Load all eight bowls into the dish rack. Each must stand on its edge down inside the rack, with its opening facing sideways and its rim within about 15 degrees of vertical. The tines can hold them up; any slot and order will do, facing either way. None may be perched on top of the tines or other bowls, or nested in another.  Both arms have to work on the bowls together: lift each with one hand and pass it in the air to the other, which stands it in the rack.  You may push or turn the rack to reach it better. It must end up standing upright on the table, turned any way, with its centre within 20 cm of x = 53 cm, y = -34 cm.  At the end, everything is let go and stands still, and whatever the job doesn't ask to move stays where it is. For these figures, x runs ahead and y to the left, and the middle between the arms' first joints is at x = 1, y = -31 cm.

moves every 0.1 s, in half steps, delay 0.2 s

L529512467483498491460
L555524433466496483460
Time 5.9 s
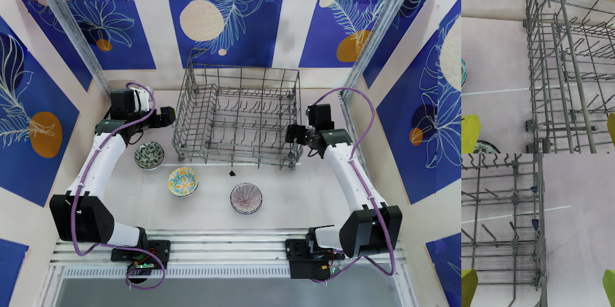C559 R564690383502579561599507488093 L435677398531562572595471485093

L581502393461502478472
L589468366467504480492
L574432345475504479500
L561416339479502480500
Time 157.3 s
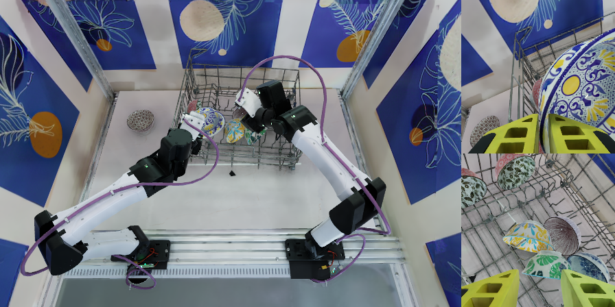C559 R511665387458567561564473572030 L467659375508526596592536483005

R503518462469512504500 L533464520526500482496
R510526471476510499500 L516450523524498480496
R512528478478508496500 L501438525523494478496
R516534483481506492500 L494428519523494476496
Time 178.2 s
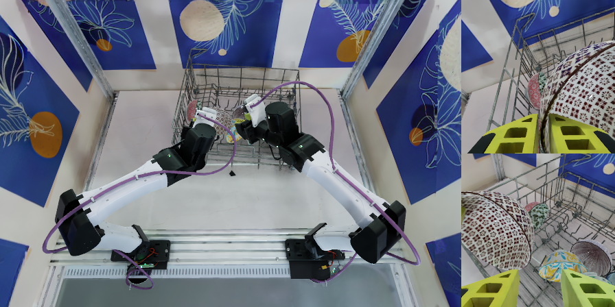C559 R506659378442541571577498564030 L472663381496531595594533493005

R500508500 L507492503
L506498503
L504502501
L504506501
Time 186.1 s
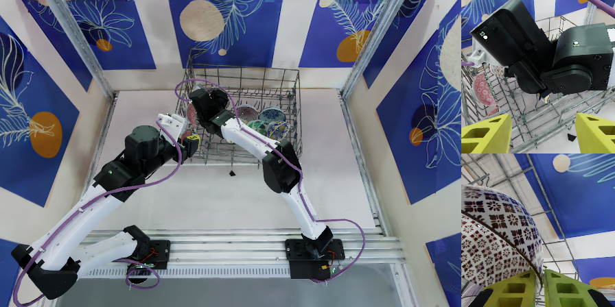C559 R488683428519532593545413520005 L468655362551537578584501445045

R501516492498502489497 L503516493496506501500
R499514494498502491497 L503510494
R498510498 L503502496
R498504500
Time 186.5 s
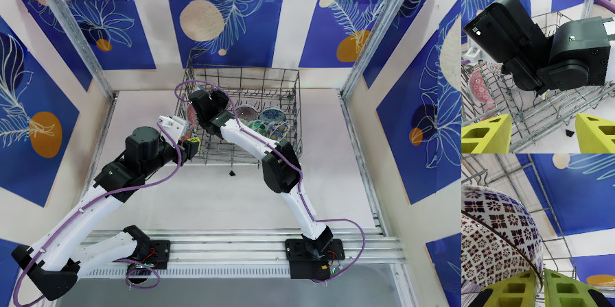C559 R489684427522531593542412520005 L469657361552539576582500443045

hold
hold
R500494500
R500494500
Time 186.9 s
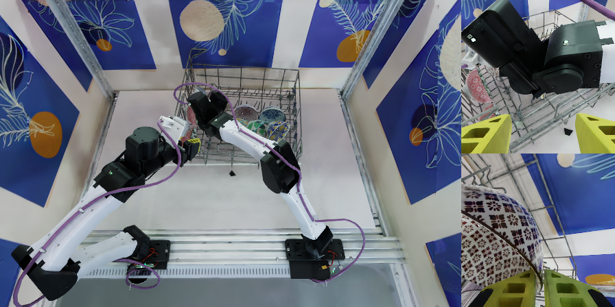C559 R489685427523531592540411520005 L469657361553539575582500442045

R502494500
R502494500
R502494500
R500494500
R500494500
R500496500
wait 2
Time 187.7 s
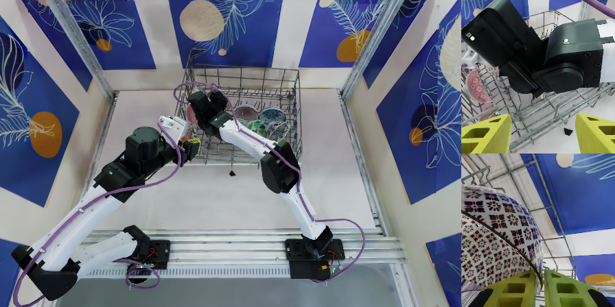C559 R489685427523531592541411520005 L469657361553539575582500442045

hold
R499522506501496496497
R496544511500494492497
R496574511496496489497
R498596512492496486497
R500590512494498491497
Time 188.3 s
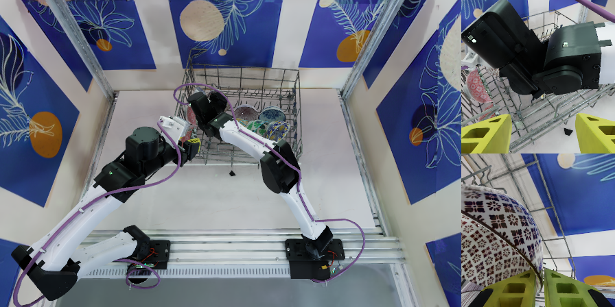C559 R488686427523531592539410520005 L469657361553539575582500442045

R502574511493498493497
R504542509
R504520509
R503514507
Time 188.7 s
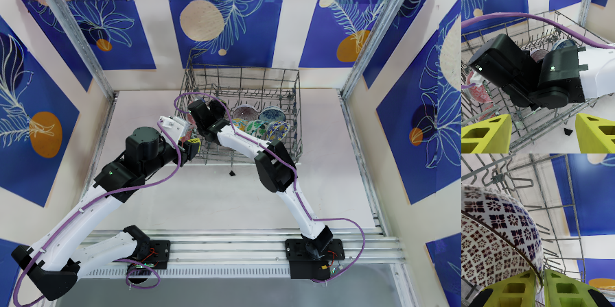C559 R488697428524533591533409525005 L469657361553539575582500442045

R503516507
R503516507
R505516507
R501516504
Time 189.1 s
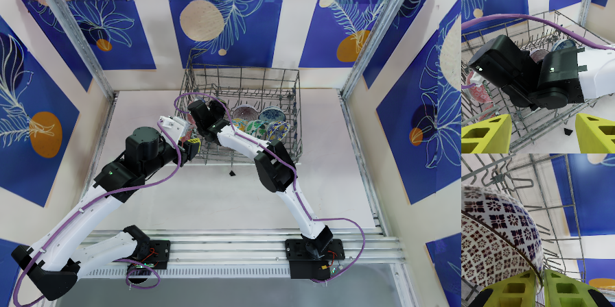C559 R488697428524533591533409524005 L469657361553539575582500442045

R500516502
R496512499
R496506499
R496502499
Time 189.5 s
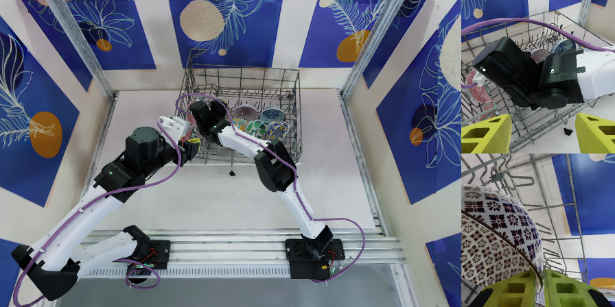C559 R489699429524533591533409524005 L469657361553539575582500442045

R496500499
R496502499
R496500499
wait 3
R493510505494490501497
R490520508487480502497
R492522509487480502497
R493520507487482502497
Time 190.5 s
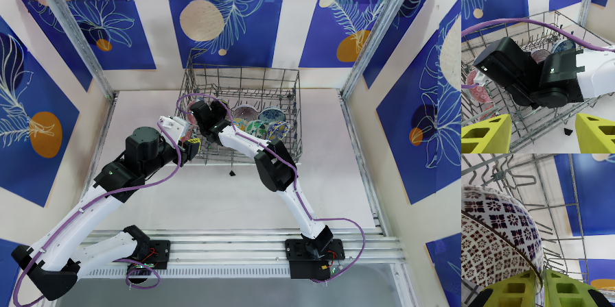C559 R489700430523534591533409526005 L469657361553539575582500442045

R493510503491486502497
R494506501493488503497
R494502501495490505497
R494500499495492505497
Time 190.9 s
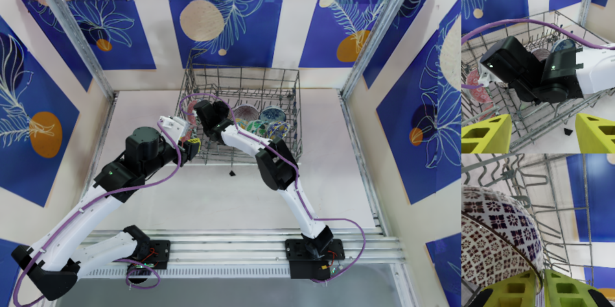C559 R490703431520537591530410530005 L469657361553539575582500442045

R492500499495492505497
R490500498495492505497
R492500499495492505497
R492500499495492505497
R490500498495492503497
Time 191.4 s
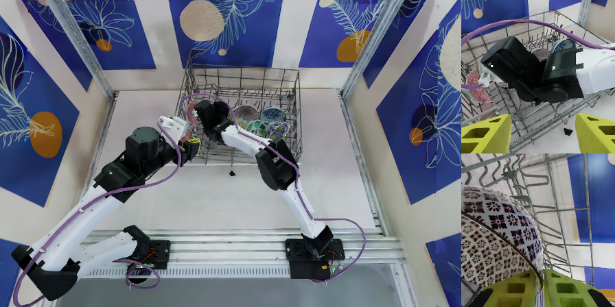C559 R490703431519537591530410531005 L469657361553539575582500442045

R492500499497494504497
R493502497
R493500497
R493500497
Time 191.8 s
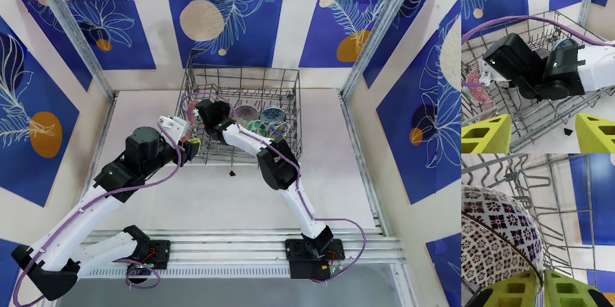C559 R490703431517539591531411533005 L469657361553539575582500442045

R493500497
R493500497
R498496500500500500527
R502492500500500500527
R510490500500504498518
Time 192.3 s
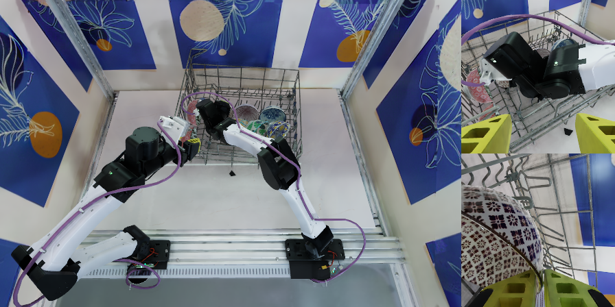C559 R490703431515540591531411534008 L469657361553539575582500442045

R522488500503510494500
R530484483501512492500
R537476468501514492500
R541470457500514488500
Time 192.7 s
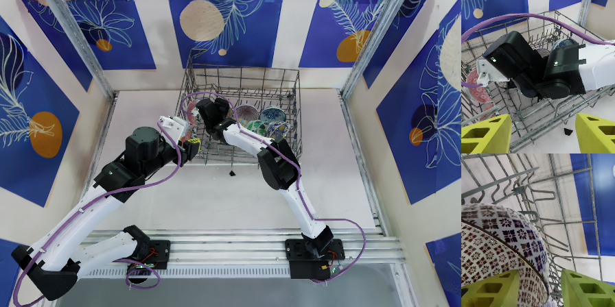C559 R487703432509540591533412536030 L469657361553539575582500442045

R539462455499514485500
R532444459498512489500
R533428466497510495500
R560402475496510511500
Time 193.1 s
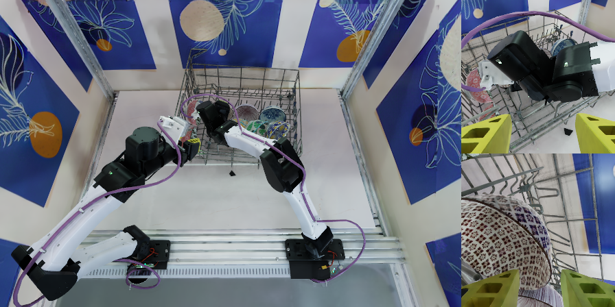C559 R486701425506543590532414539030 L469657361553539575582500442045

R583380481495510526500
R627376485493512539500
R665384491489516545500
R689410483485518548500
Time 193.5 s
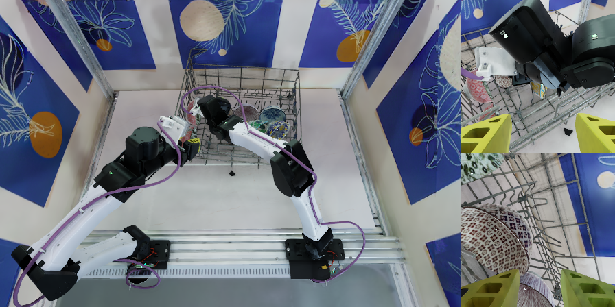C559 R487689421496546589540419544030 L469657361553539575582500442045

R685432470482516550500
R665454444480512553500
R652460427481510557500
R642468407481508559500
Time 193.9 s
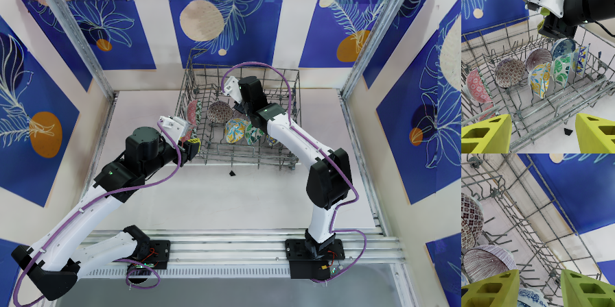C559 R514671418485547587563437545030 L469657361553539575582500442045

R638470396482508562500
R624478383483508560500
R609488374483508560500
R593506377484508552500
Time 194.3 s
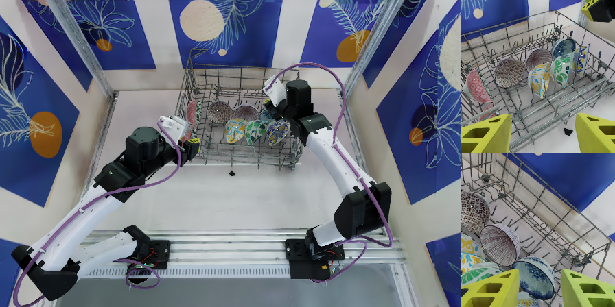C559 R536663403469545584580465549030 L469657361553539575582500442045

R583520383483510546500
R566528409486514532500
R556532429486516522500
R544532460488516512500
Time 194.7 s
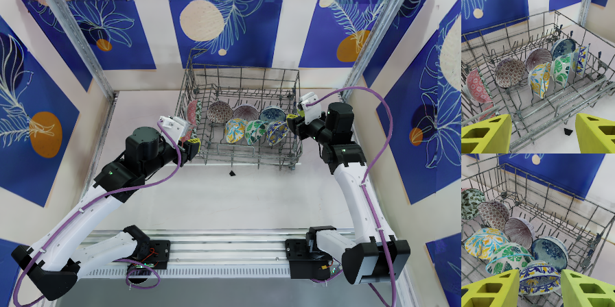C559 R551661381457536583587493549030 L469657361553539575582500442045

R541534477487518506500
R536530495488518500500
R533528500488518498500
R534522504489518496500
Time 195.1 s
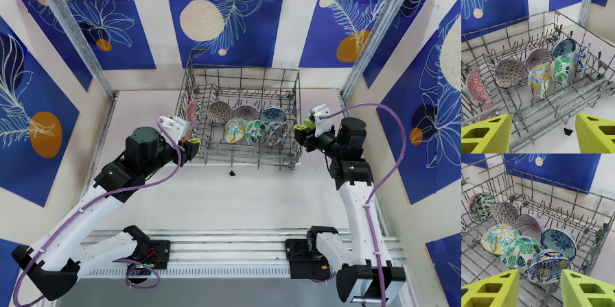C559 R553663375454533582587500549030 L469657361553539575582500442045

R534522504491518494500
R536520505491518494500
R536520505491520492500
R532518504491518492500
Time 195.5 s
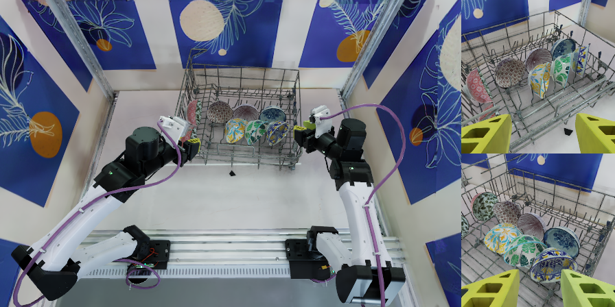C559 R553663374453533582587501549030 L469657361553539575582500442045

R526514505493516493500
R521508506497512493500
R515502505501508496500
R509498504
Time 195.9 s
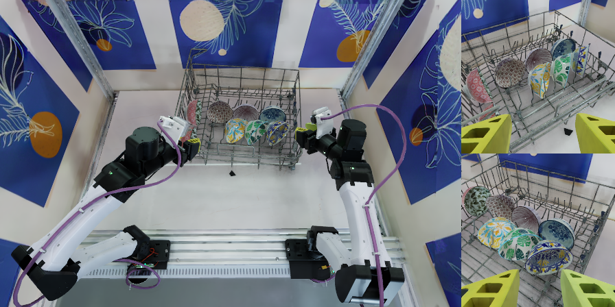C559 R555665374458538582589502545030 L469657361553539575582500442045

R504496503
R500496502
R500496502
R498494502
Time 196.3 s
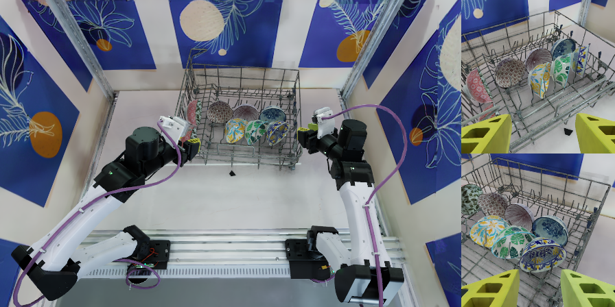C559 R557666375461539584591501542030 L469657361553539575582500442045

R498496502
R498496502
R498496502
R498496502
R498496502
R498496502
R498496502
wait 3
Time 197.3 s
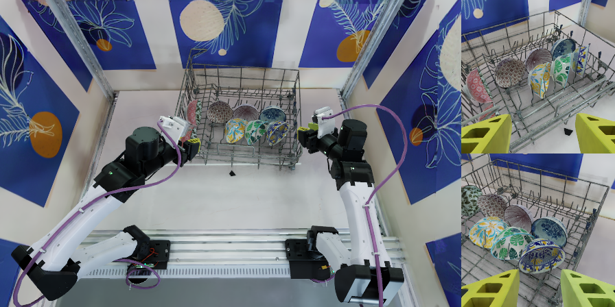C559 R557665375461538584591501542030 L469657361553539575582500442045

hold
hold
hold
hold
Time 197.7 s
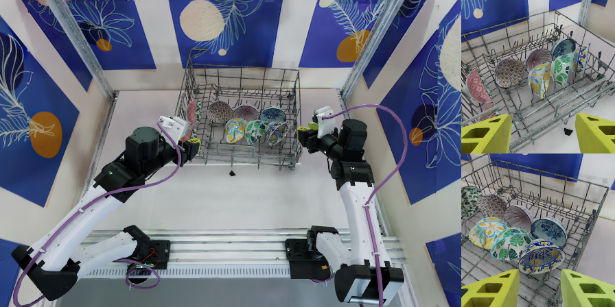C559 R557665375461538584591501542030 L469657361553539575582500442045

hold
hold
hold
hold
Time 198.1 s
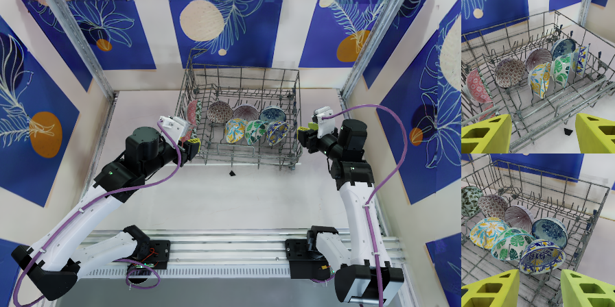C559 R557665375461538584591501542030 L469657361553539575582500442045

hold
hold
hold
hold
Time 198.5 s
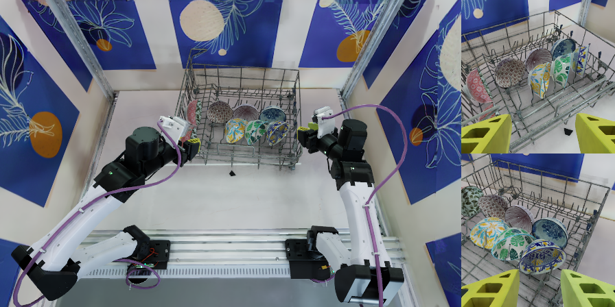C559 R557665375461538584591501542030 L469657361553539575582500442045

done
